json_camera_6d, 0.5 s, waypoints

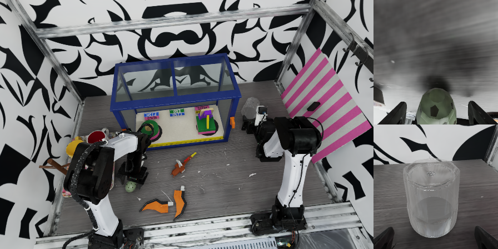R 336 -37 1034, -2 -66 75, 100 -4 -1, 95. L -235 254 879, -21 81 54, 96 26 -2, 69. Camera 889, -3 -56 -83
{"right": {"position": [0.336, -0.037, 1.034], "rotation": [-0.038, -0.752, -0.658, 0.999, -0.040, -0.012], "gripper": 0.095}, "left": {"position": [-0.235, 0.254, 0.879], "rotation": [0.160, -0.520, 0.839, 0.965, 0.263, -0.021], "gripper": 0.069}}

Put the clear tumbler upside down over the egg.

{"right": {"position": [0.333, -0.054, 1.051], "rotation": [-0.035, -0.752, -0.658, 0.999, -0.037, -0.012], "gripper": 0.095}, "left": {"position": [-0.238, 0.234, 0.839], "rotation": [0.168, -0.507, 0.846, 0.960, 0.278, -0.024], "gripper": 0.000}}
